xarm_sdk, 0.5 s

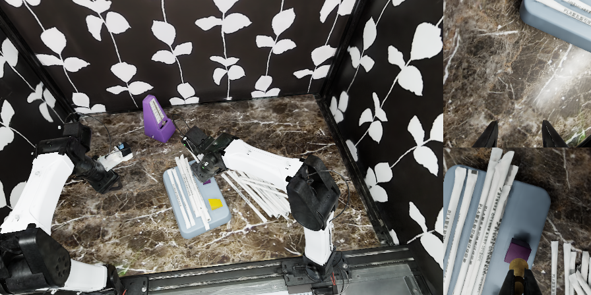R 320 4 123, 32 19 -93, 53 -85 1, 10. L 289 287 167, 16 -20 -97, -76 -65 1, 43. Camera -117 -30 879, 57 -3 -82, -10 -99 -3
right.set_servo_cartesian([320.1, 3.6, 123.0, 179.5, -21.9, 32.5])
right.set_gripper_position(95)
left.set_servo_cartesian([289.3, 287.3, 167.3, 179.5, -14.6, -49.1])
left.set_gripper_position(399)

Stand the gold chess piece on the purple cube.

right.set_servo_cartesian([323.3, 7.6, 103.2, 179.5, -21.6, 32.5])
right.set_gripper_position(0)
left.set_gripper_position(408)
